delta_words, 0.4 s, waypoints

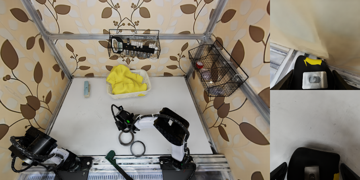R -79 834 393, -29 81 50, 86 -1 51, 91. L -631 832 149, -77 59 -24, -30 1 95, 64. Camera 859, 0 77 63, 100 0 0

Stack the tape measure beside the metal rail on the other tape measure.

R right 9 up 14 near 13 tipnear 1 open 2 L right 0 tipaway 0 close 40
